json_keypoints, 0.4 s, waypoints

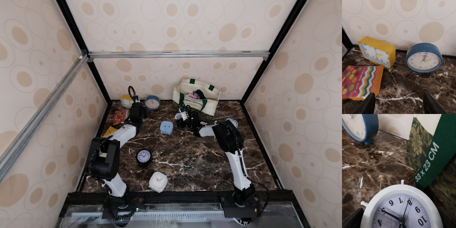R 539 -22 38, 78 46 -43, 53 -85 6, 93. L 494 260 190, 90 14 -41, 15 -99 0, 59. Camera -123 68 882, 64 -2 -77, -1 -100 1
{"right": {"points": [445.5, -76.6, 89.6, 509.0, 26.0, 34.4, 568.6, -69.8, 40.7]}, "left": {"points": [386.0, 244.0, 238.9, 500.1, 221.5, 189.6, 488.2, 299.3, 189.5]}}

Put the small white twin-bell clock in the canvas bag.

{"right": {"points": [445.5, -76.6, 89.6, 521.7, 5.6, 35.8, 555.9, -49.4, 39.3]}, "left": {"points": [386.3, 244.2, 239.2, 500.4, 221.1, 189.8, 488.4, 300.0, 189.7]}}
